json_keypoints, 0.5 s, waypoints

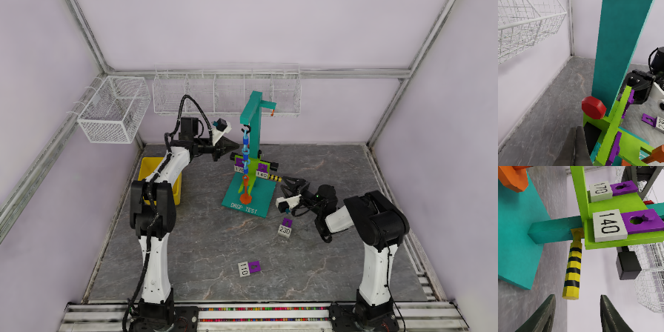R 440 -95 108, 71 70 -8, 17 -6 98, 44. L 527 95 228, 24 -93 -26, -97 -25 0, 0. Camera -102 56 877, 63 -1 -77, -1 -100 1
{"right": {"points": [354.9, -178.7, 117.1, 434.7, -92.6, 76.4, 445.5, -96.6, 138.9]}, "left": {"points": [497.7, 207.1, 259.5, 517.1, 92.5, 228.1, 536.5, 97.5, 228.1]}}

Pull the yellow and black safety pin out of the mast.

{"right": {"points": [356.8, -176.3, 117.1, 436.0, -90.3, 75.5, 447.4, -94.1, 138.3]}, "left": {"points": [497.8, 207.0, 260.1, 517.2, 92.3, 228.8, 536.6, 97.4, 228.8]}}
